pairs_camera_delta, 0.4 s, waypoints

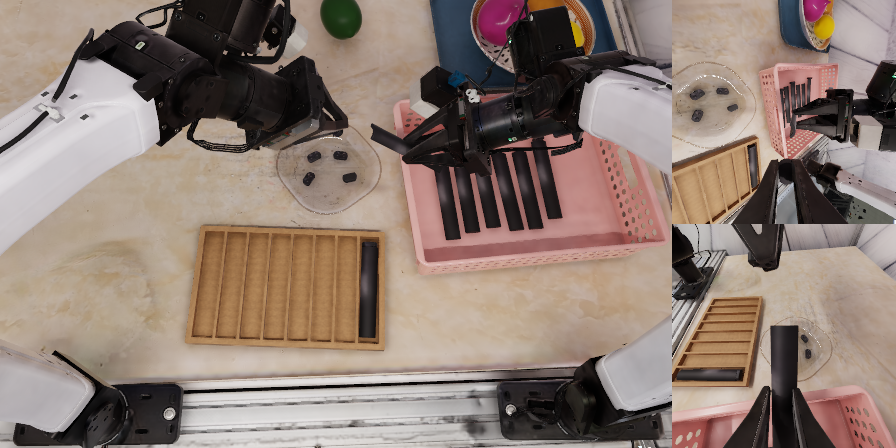R 101 -100 660, -84 19 51, 3 -92 39, 20. L -5 -117 590, 68 8 73, 72 -24 -65, 11. Camera 710, 1 -36 -93

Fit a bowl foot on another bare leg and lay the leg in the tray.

R: position x=-6 y=-8 z=-19 rotation rx=+2.1 ry=-3.5 rz=-0.3 grip=-20 | L: position x=+19 y=-12 z=-7 rotation rx=+2.1 ry=+0.9 rz=-5.9 grip=-11
